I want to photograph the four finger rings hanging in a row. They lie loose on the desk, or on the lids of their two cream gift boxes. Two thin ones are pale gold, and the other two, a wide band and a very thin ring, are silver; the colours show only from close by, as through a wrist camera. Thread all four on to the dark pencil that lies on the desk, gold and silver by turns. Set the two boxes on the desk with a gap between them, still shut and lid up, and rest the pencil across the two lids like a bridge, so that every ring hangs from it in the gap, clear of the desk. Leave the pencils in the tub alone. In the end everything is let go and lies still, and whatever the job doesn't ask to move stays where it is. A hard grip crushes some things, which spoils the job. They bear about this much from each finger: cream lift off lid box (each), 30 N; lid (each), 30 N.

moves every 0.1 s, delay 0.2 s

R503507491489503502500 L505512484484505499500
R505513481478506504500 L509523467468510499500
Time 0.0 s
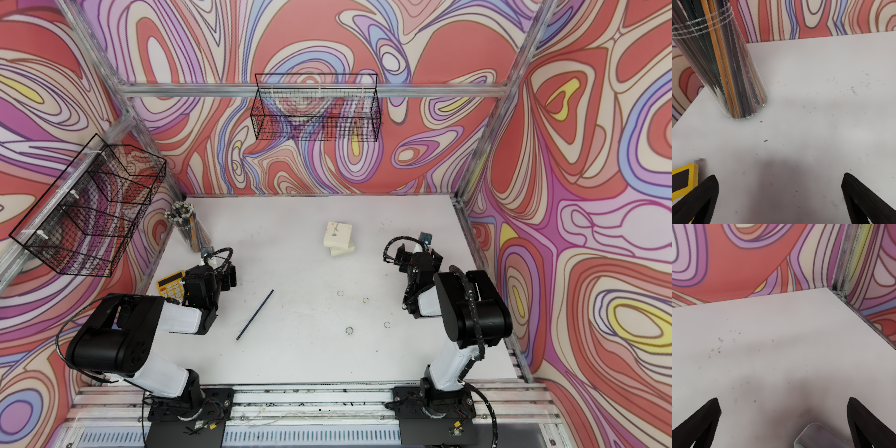C551 R564701384522530593597501476092 L401703371475541588597517520092

R484495491478504507500 L521509452466515497484
R463475505483503508500 L530494444470519496484
R441479513483500509500 L538498433471521495476
R434493509479499508500 L542508426469522495484
R436505505476500507500 L544516424468523496476
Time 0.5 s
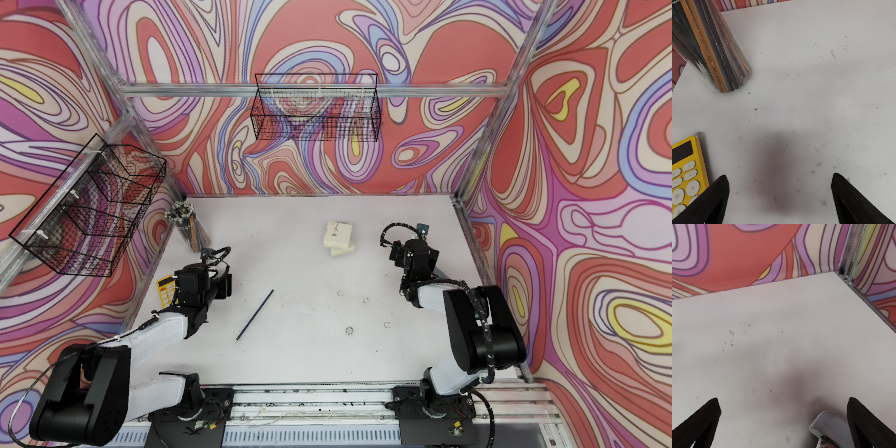C551 R556695386519544588597505476092 L406700360487560579599517504073

R439512504474501506500 L543515424469522496484
R439513503474501506500 L547503438477523495477
R440509502475502505500 L551491452485524493485
R434498513481500507500 L539503465488519494487
R428488522487498510500 L525518474489514496494
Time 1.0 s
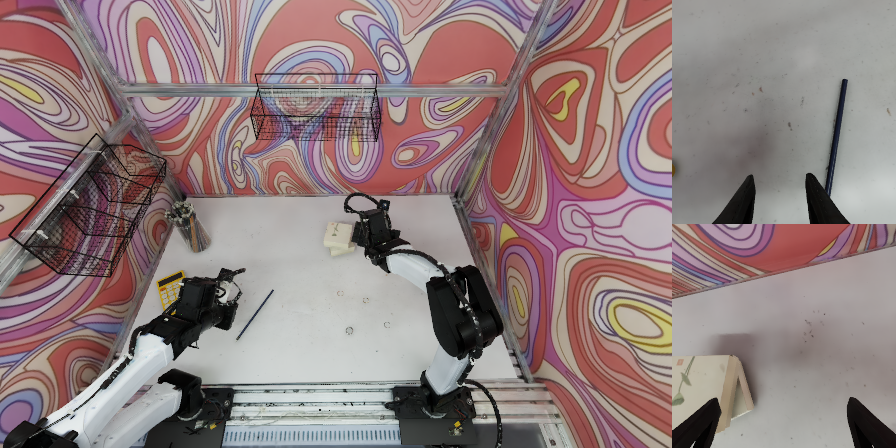C551 R526689394506563578598512482092 L424702336512580558595508469035

R444503519490498508500 L508529480489506499500
R462521510490499506500 L500533483490503501500
R486537497488500501500 L500521491494501501500
R498540493489501499500 L502507499
R500524493493501499500 L504498504502501498500
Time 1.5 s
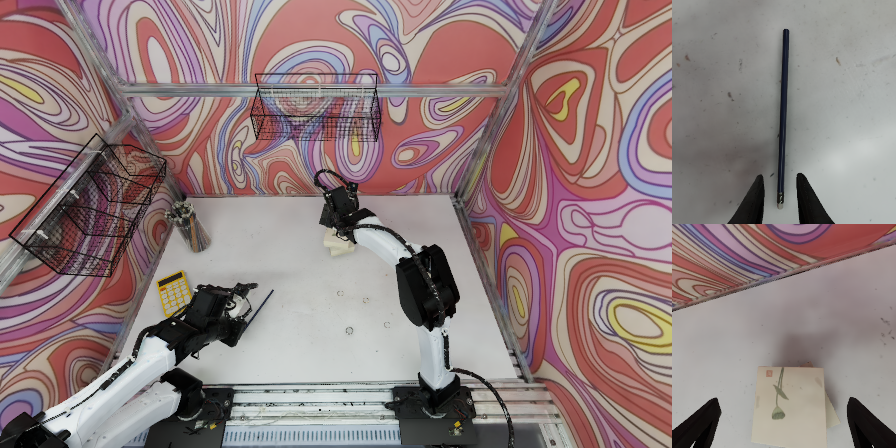C551 R502687404496571571597521484092 L431710326521588543589500455026

R501511496496501500500 L503497504503501498500
R501508497 L503497503
R501508497 L503498502
R501508497 L502498501
R502508497
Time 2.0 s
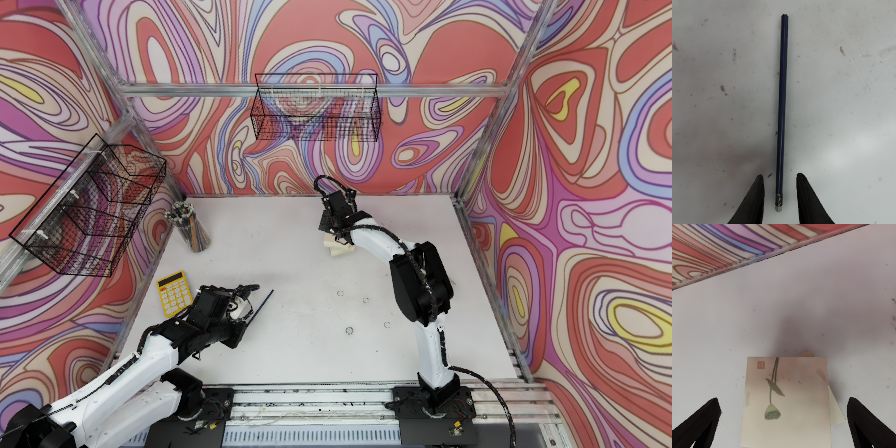C551 R501693403496574567596520483092 L431711326521588542589500455026

R502507497
R501506498
R501504498
hold
hold
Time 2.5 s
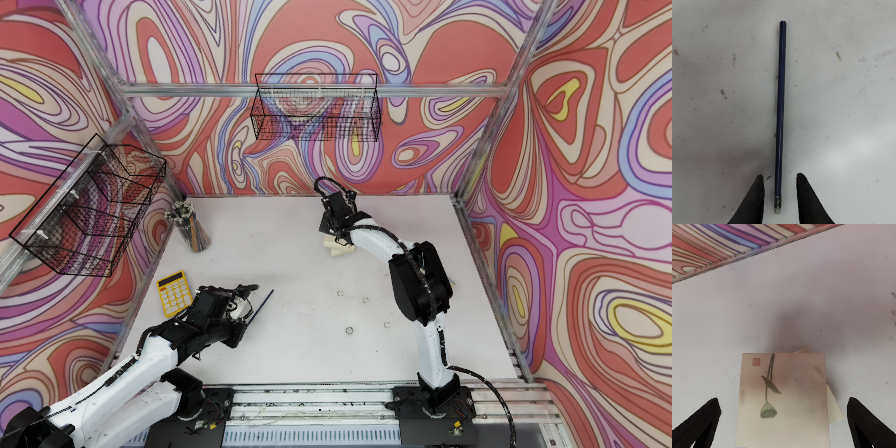C551 R502695402497576565596519482092 L432711327522587543589500455026

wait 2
R500509501
R501517502
R501520502
R500521502
R498516503
R498511504503499501500
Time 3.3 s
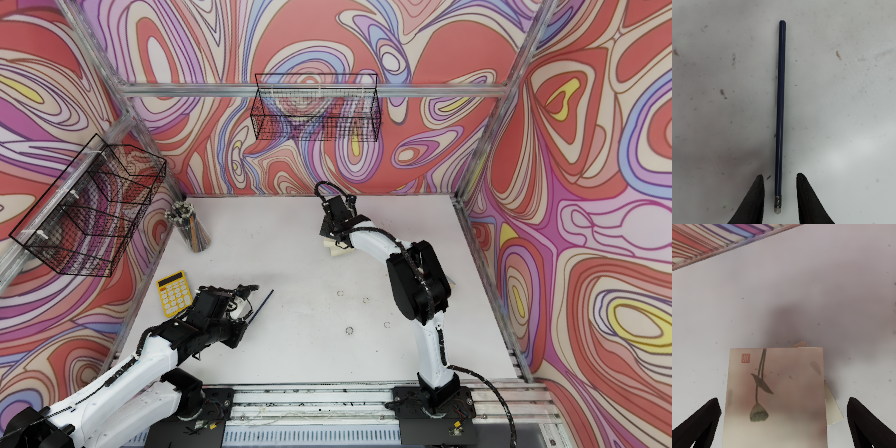C551 R502700401498577563597518481092 L432711327522587543589500455026

R498506505503499501500
R499503505
R497500505
R496500504
R493501504
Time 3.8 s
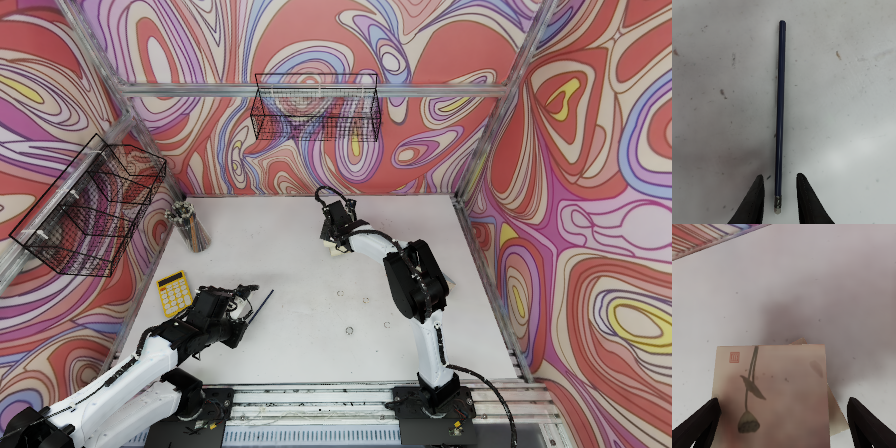C551 R502704401498577564597518482092 L432711327522587543589500455026

R491500504
R491499504
R489499504
R488498504
R489499503
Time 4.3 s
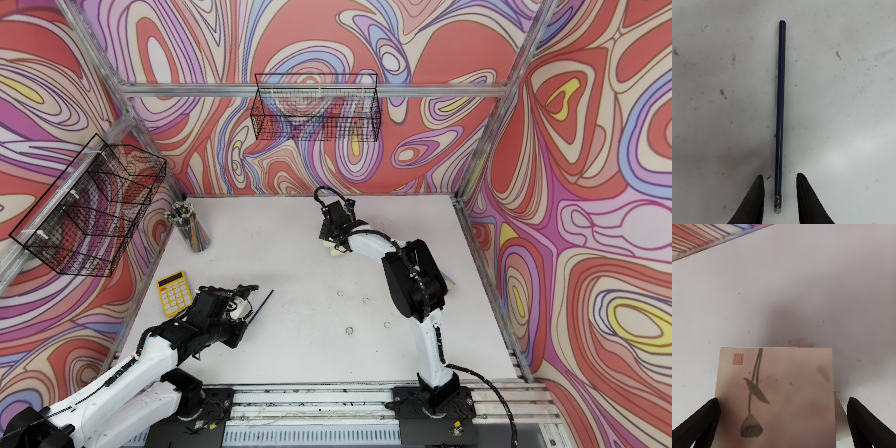C551 R501704402497577564597519482092 L432711327522587543589500455026

R493498502
R497497502
R498495503
R497495503
R498495503
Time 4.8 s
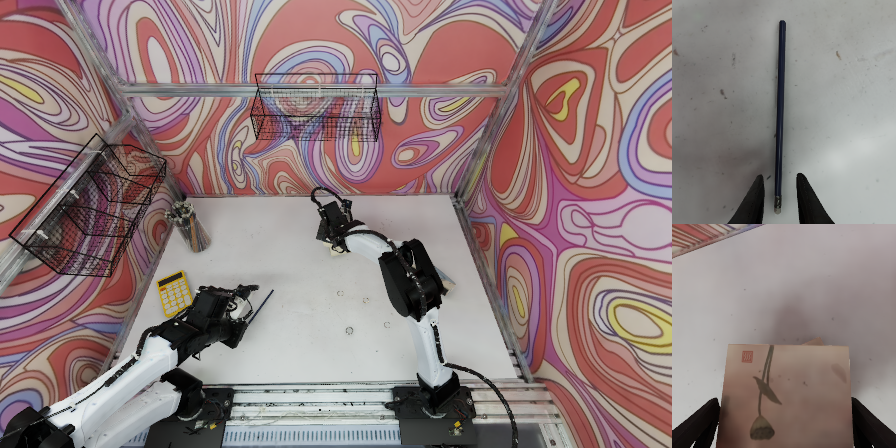C551 R499705402496577564597519483092 L432711327522587543589500455026

R498496503
R499497502
R499498502
hold
hold
hold
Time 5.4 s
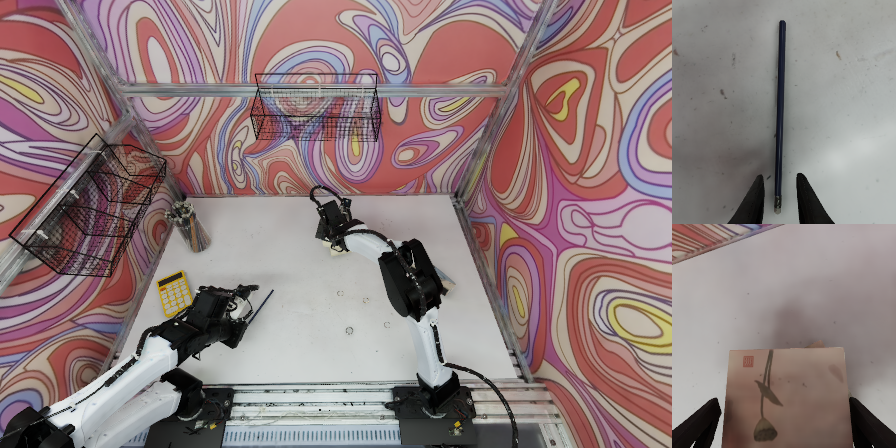C551 R498704403497576565597519483092 L432711327522587543589500455026

hold
R500501500500500498500 L500508501
R500503500499500495500 L499515502499502500500
R499504500499500492500 L499521503
R500506499498500490500 L501522505501504499500
R501506498497500489500 L503515506502503499500
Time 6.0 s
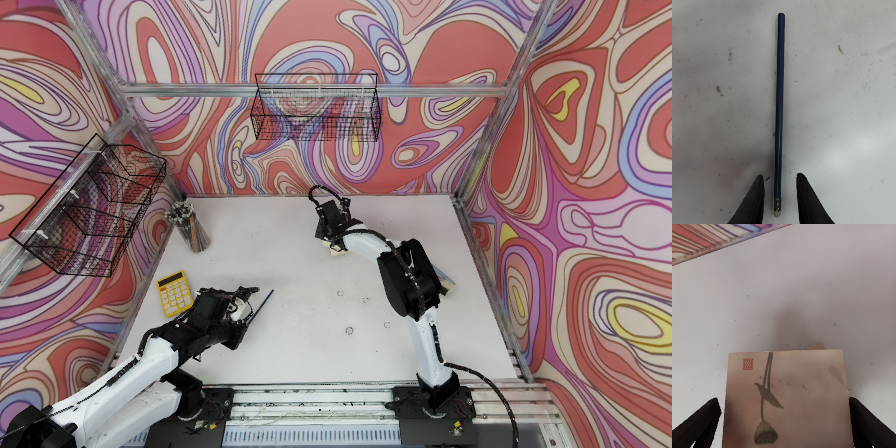C551 R498704404499576565597517482092 L431714326522588542589500454026

R503507497497499488500 L504507507503503498500
R505506497497499487500 L504501507504502498500
R506506496497499487500 L503501504
R506505496497499489495 L502500503
R506504496498499492495
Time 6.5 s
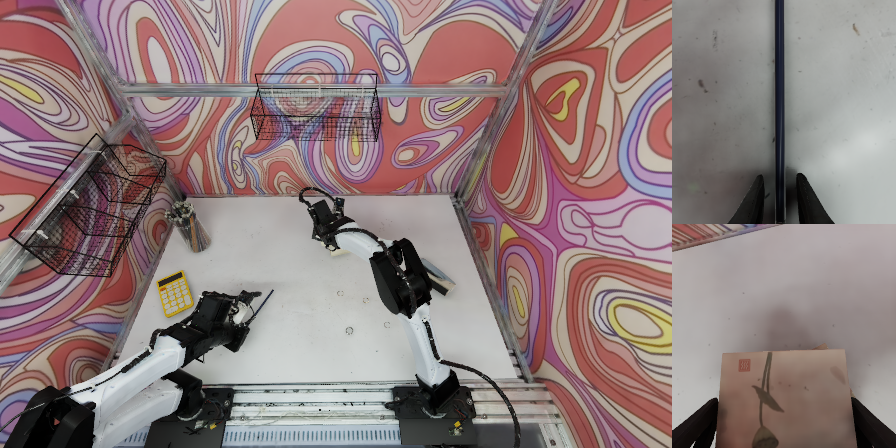C551 R497706404507576564598506481092 L431720327523588542588500452026

R506503497498499495494
R505502498498499496494
R504495498498499497495
R504488498499499497495
R494479496499496498507
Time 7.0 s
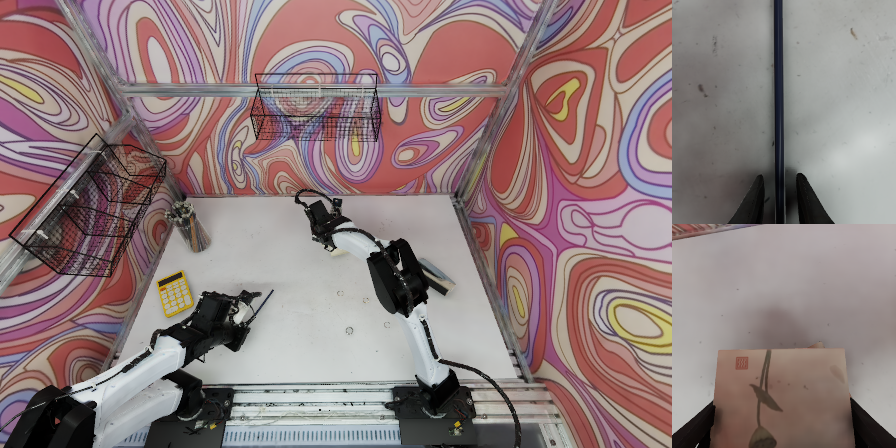C551 R497706403511577563598501481086 L432719327524587542587500451026

R484472493500493498500
R470475489500488499500
R460485485500485499500
R460494483499484499500
R458498484499484500500
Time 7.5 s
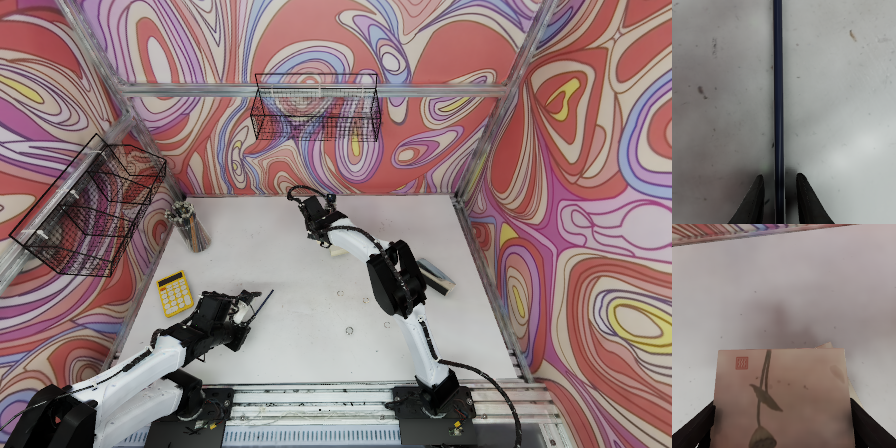C551 R492700402509577563599498488086 L432719327524587542587500451026

R457501486499483501500
R458502487499484501500
R456502487499483501500
R453501487499482502500
R455500488499483502500
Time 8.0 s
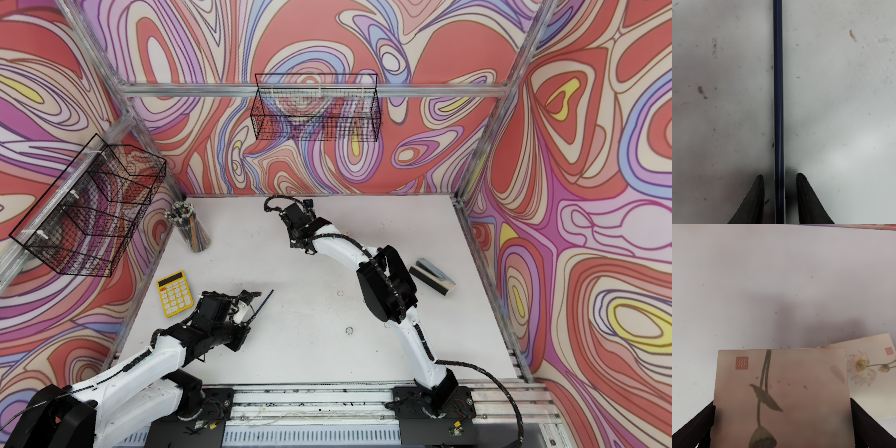C551 R476700395499577564600496506086 L432719327524587542587500451026

R462509489499485502500
R469518491499487502500
R481517495499491502500
R488520498499494502500
R493521499499496502500
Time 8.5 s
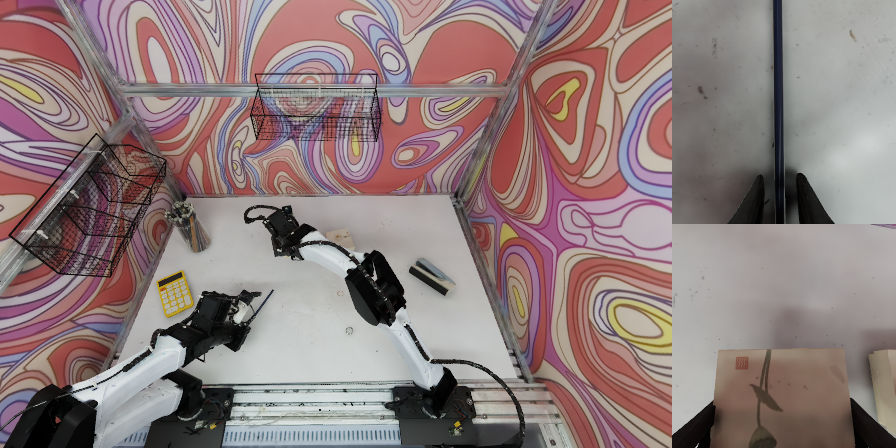C551 R462703391488577562597496523086 L432719327524587542587500451026

R495521499499497502500
R496522499499497502500
R496519499499497502500
R495516499500497502500
R495514500500497503500
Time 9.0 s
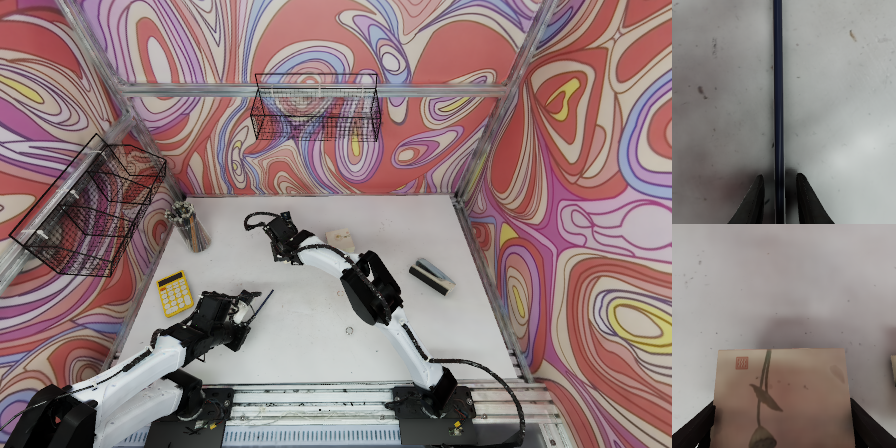C551 R461709391487578562597496525086 L432719327524587542587500451026

R496512499500498503500
R496512499499498502500
R496513499499498502500
R496513499499498502500
R496510499499498502500
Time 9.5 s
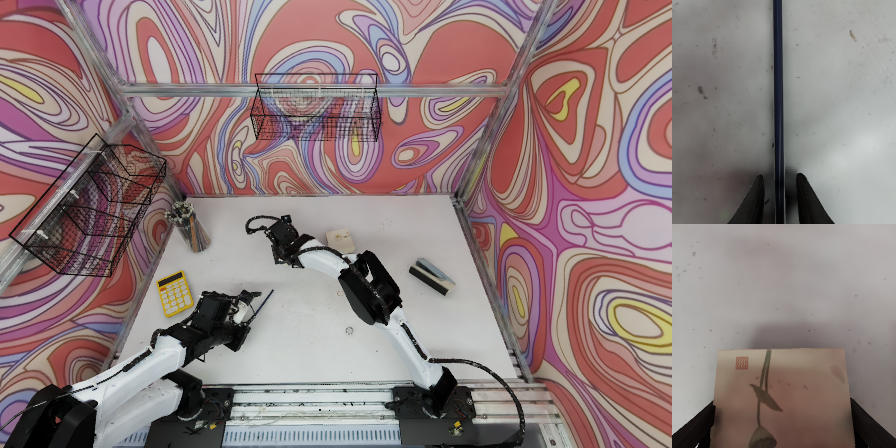C551 R461713391487577562597496525086 L432719327524587542587500451026

R497507498499498502500
R497505498499498502500
R497505498499498502500
R497505497499498502500
R498505498499498502500
R498504498
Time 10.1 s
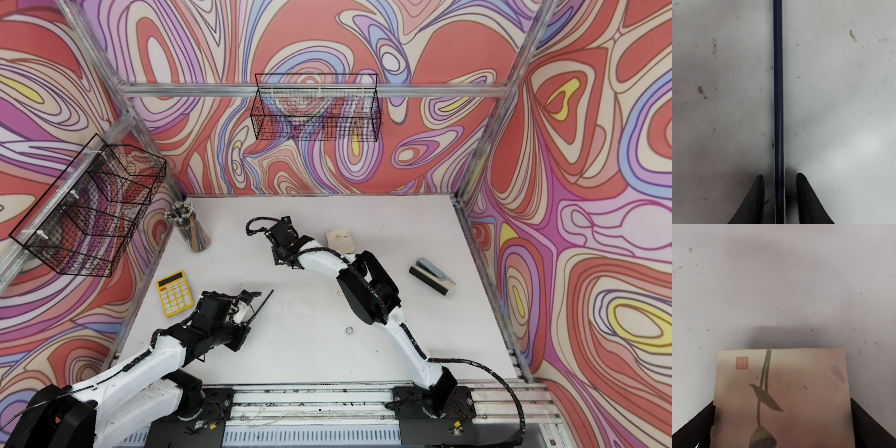C551 R460715391486577562597497525086 L432719327524587542587500451026

R499504497
R501504496
R502503496
R503503497
R503503496
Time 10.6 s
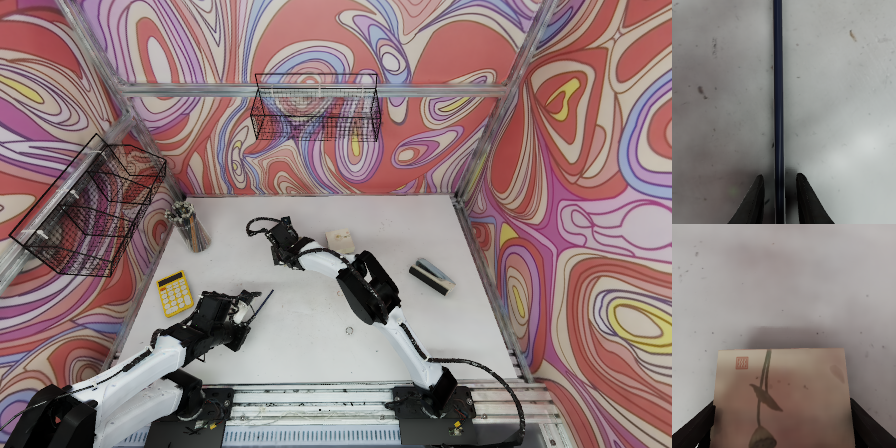C551 R459715391484576563597499526086 L432719327524587542587500451026

R503503496
R503503496498499498514
R503502496498499498505
R507505493496499496500 L500501499499500500474
R508501496497501496500 L500501499499500500474
R505480500 L497506490495501502491
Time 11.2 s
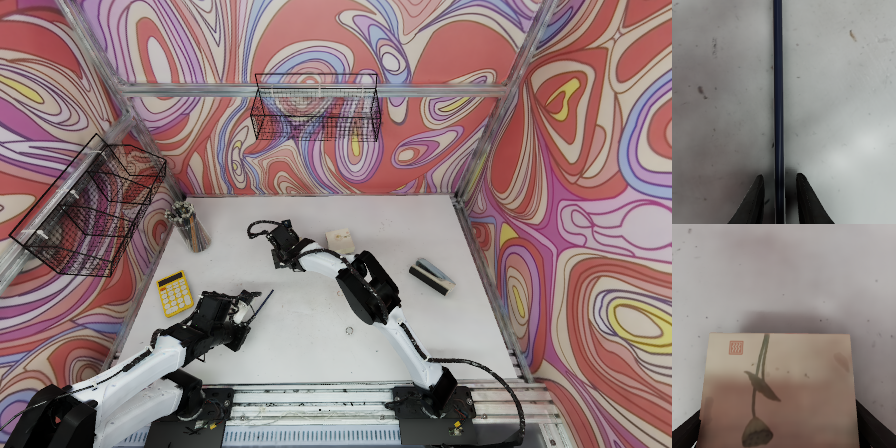C551 R460718389485579559596498528090 L432719327524587542587500451017

R501460504502502500500 L494510481491502503500
R491436512507501506500 L494498477489504504500
R482416520513500512500 L494486475488506504500
R505423504512499512489 L504456492498511500496
R532437485508499509489 L515430513509516496496
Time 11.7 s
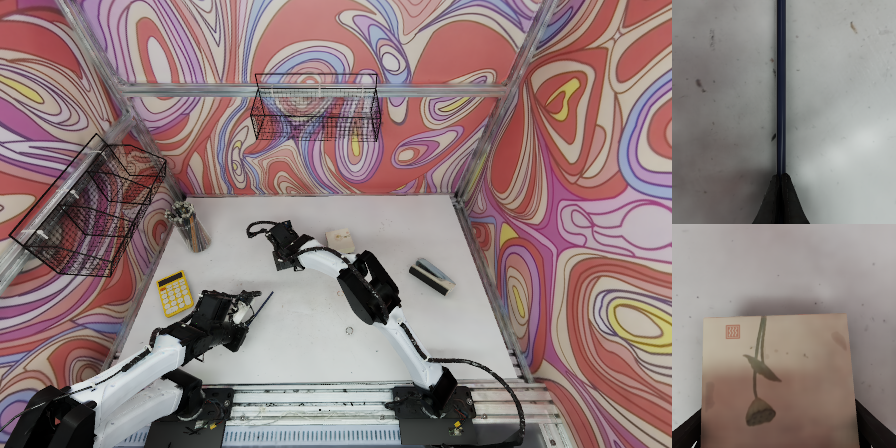C551 R462717386488583554596494529090 L431719326524589540587499451005

R557459467504498505482 L527429534512522494496
R563473467503499504488 L533443543508527496496
R562482470503499504482 L536469545502531499496
R560486470503498504488 L537484545499533500496
R558486469503497504482 L539484546500535498496
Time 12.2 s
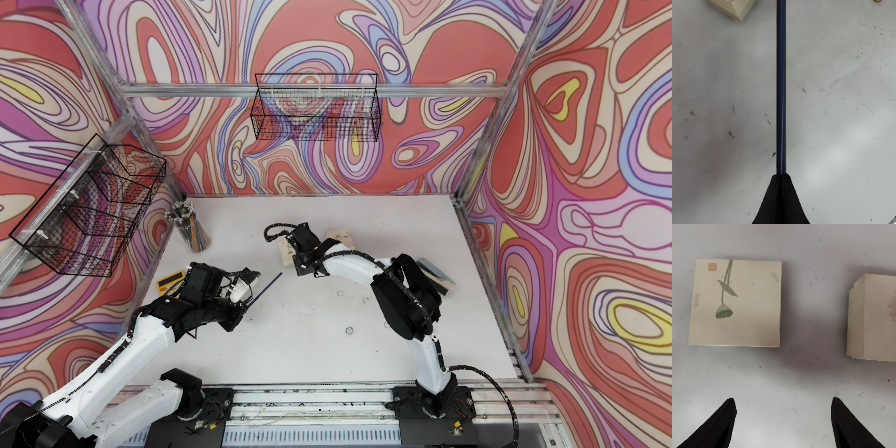C551 R481705372485584552594497533066 L438696334534586537575499434005

R558485468503496504488 L540477548502536496496
R554481476507498506483 L541475550502535495496
R551478482510499508489 L540478548501534495496
R540492491510501507489 L538480548502530495496
R530507496508502505495 L537480550503527495496
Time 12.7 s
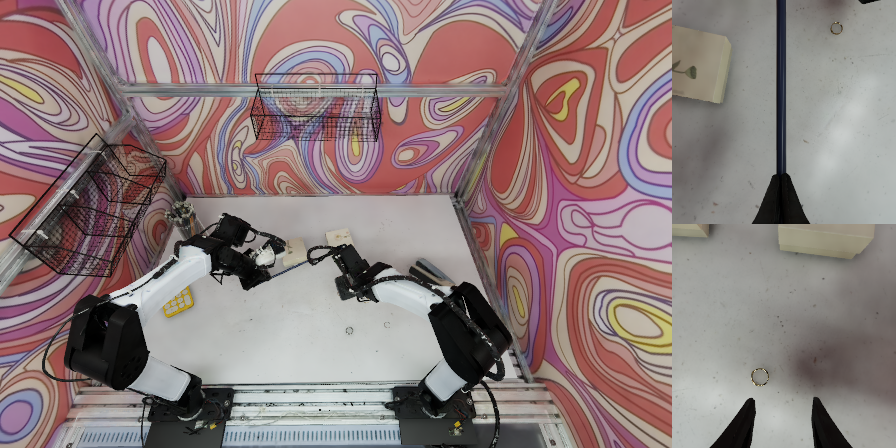C551 R510707352484588546593498536039 L453691356545588516544494410005

R515518501505501502500 L530483542504520496496
R506520503503500501500 L525485533504515496496
R498505511505500502500 L515491513502510497496
R495497515506501503500 L509495503501507498496
R495491517507502503500 L506499496500504498496
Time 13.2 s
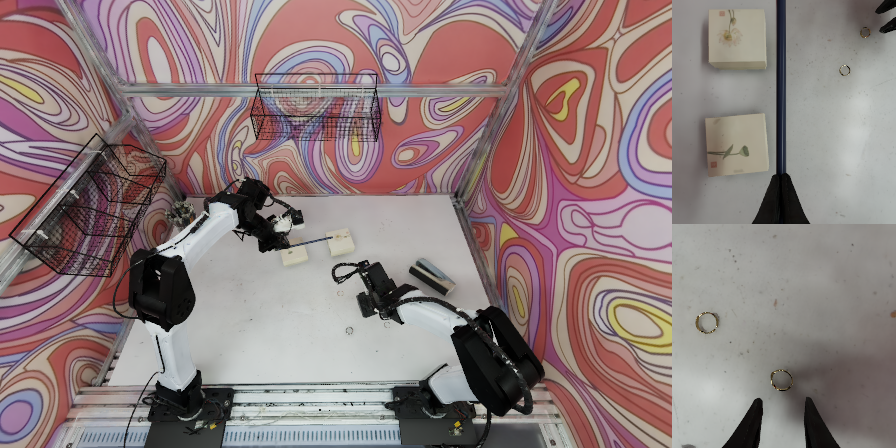C551 R523715344485588545594498535031 L465684377551586509521498402005

R495490516506502503500 L505499498500503498496
R497491514506502502500 L506498500500503497496
R497491514505502502500 L506498500501503497496
R497492513505502502500 L505499501
R497493510504502501500 L504499501
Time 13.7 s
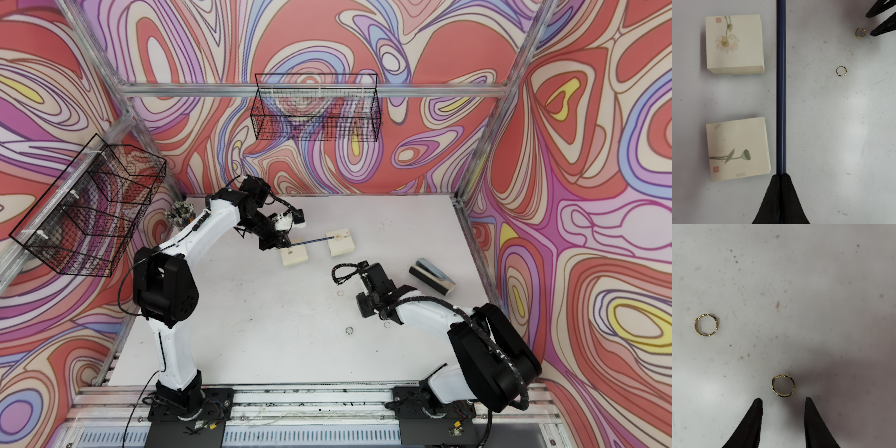C551 R522715345483587546593499536031 L465684376552585506517497402005

R497493508503501501500 L503500502
R498494506 L502500502
R500496504 L502501502
L501501502
hold
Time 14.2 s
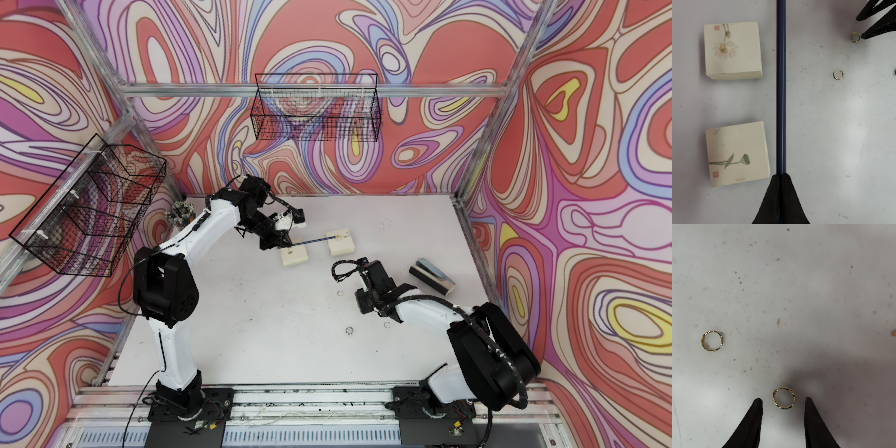C551 R521714348482585549594500535031 L466683376553584506516497401005

hold
hold
hold
hold
R501506498
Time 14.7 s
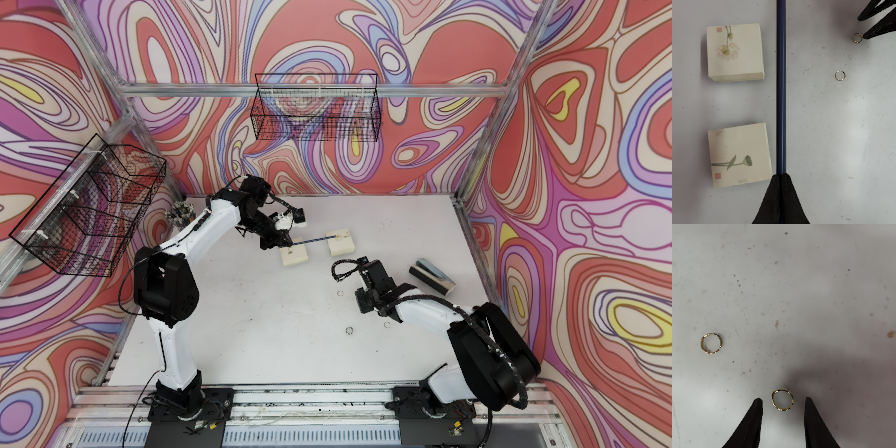C551 R521714348482585549594499535031 L467683377554584507516498401005

R501510498
R501513497
R501515496
R502516494
R502516494
R502513495
R502512495
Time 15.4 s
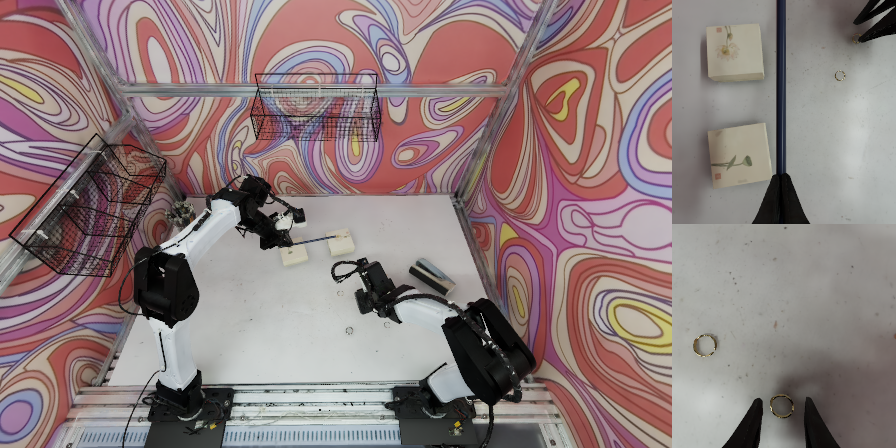C551 R521716349483585550594499535031 L467683377554584507516498401005

R501511495
R502511495
R502510494
R502508494
R502507494
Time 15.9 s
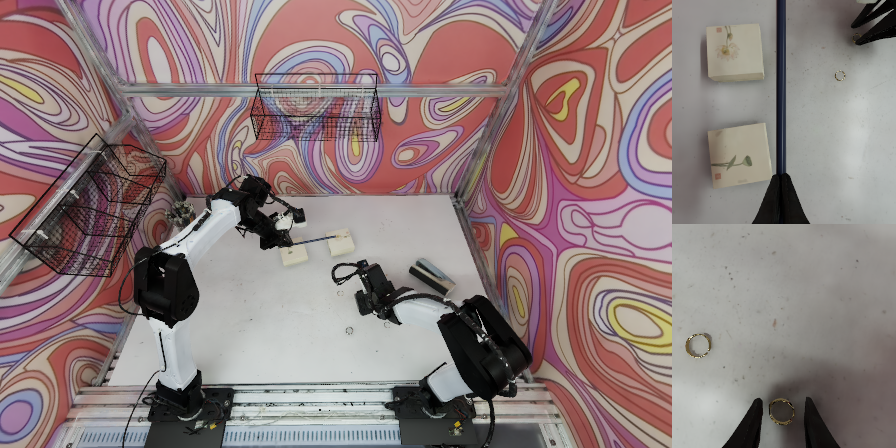C551 R521718349482585550594499535031 L467683377554584507516498401005

R502508494
R502508493
R502507494
R501504496
hold
